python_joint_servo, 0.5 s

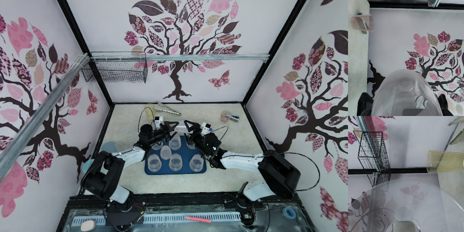R joints 45 85 34 50 9 90, 331 -17 230, 82 58 -1, -1 0 -100, 90. L joints -27 87 37 50 36 -91, 332 37 232, 47 -88 -1, 1 0 100, 57. Camera -132 69 878, 64 -2 -76, -3 -100 1
right.servo_j([0.786, 1.482, 0.600, 0.875, 0.164, 1.573])
right.gripper.move(0.090)
left.servo_j([-0.476, 1.516, 0.638, 0.875, 0.633, -1.590])
left.gripper.move(0.057)

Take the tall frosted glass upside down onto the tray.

right.servo_j([0.765, 1.333, 0.481, 0.788, 0.108, 1.551])
left.servo_j([-0.391, 1.458, 0.628, 0.719, 0.753, -1.484])
left.gripper.move(0.017)
